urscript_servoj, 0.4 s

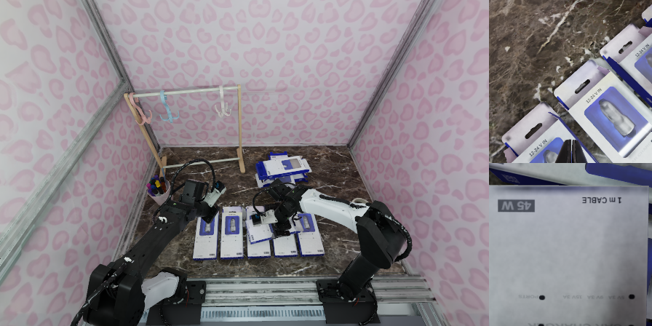R joints 42 97 65 -48 -17 -60, 216 -47 71, -7 34 -94, 97 23 1, 89. L joints -17 66 44 -34 14 20, 270 178 129, 45 -40 -80, -66 -75 0, 0. Camera -119 65 876, 64 -1 -77, -1 -100 0
servoj([0.7247, 1.6963, 1.1385, -0.8302, -0.3041, -1.0497]) # right
rq_move(24) # right
servoj([-0.3037, 1.1597, 0.7734, -0.5874, 0.2504, 0.3427]) # left
rq_move(255) # left

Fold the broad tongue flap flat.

servoj([0.7267, 1.7161, 1.0971, -0.7925, -0.3037, -1.0567]) # right
rq_move(29) # right
servoj([-0.3037, 1.1597, 0.7734, -0.5873, 0.2517, 0.3427]) # left
